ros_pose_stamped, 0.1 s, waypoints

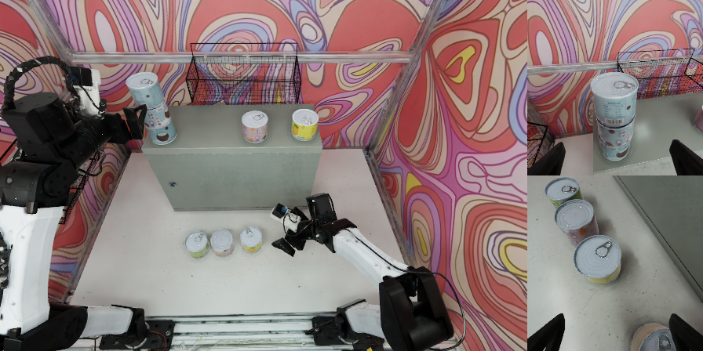R 267 -121 109, 29 68 -67, 91 -42 -3, 92. L 365 245 530, 97 -17 -16, -17 -99 0, 93. Camera -119 -64 880, 63 -1 -78, -2 -100 -1
right_pose: {position: {x: 0.2673, y: -0.1211, z: 0.1085}, orientation: {x: -0.772, y: -0.488, z: -0.335, w: 0.231}}
right_gripper: {position: 0.0920}
left_pose: {position: {x: 0.3646, y: 0.2452, z: 0.5298}, orientation: {x: 0.760, y: -0.065, z: 0.644, w: 0.056}}
left_gripper: {position: 0.0928}

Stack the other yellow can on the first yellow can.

right_pose: {position: {x: 0.2730, y: -0.0745, z: 0.1154}, orientation: {x: -0.744, y: -0.438, z: -0.431, w: 0.263}}
right_gripper: {position: 0.0929}
left_pose: {position: {x: 0.3644, y: 0.2451, z: 0.5296}, orientation: {x: 0.757, y: -0.065, z: 0.648, w: 0.055}}
